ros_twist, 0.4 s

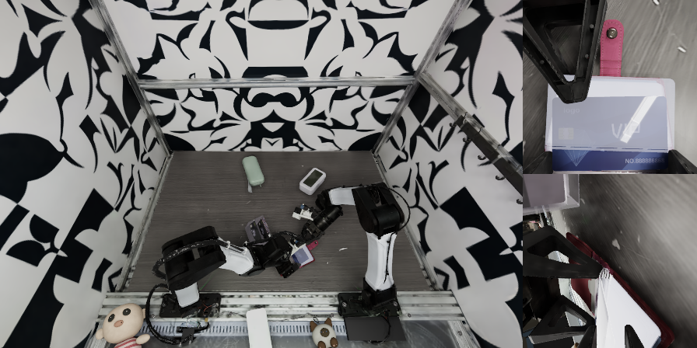R 220 -101 31, -49 70 -52, 31 -42 -85, 20. L 167 -56 21, 30 -65 -70, -89 -45 3, 85. Camera -122 64 896, 62 0 -78, 0 -100 0

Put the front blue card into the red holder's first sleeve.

right_twist: {linear: {x: 0.000, y: 0.001, z: 0.000}, angular: {x: 0.00, y: 0.00, z: 0.00}}
right_gripper: {position: 0.020}
left_twist: {linear: {x: 0.001, y: -0.001, z: 0.002}, angular: {x: 0.01, y: 0.01, z: -0.01}}
left_gripper: {position: 0.091}
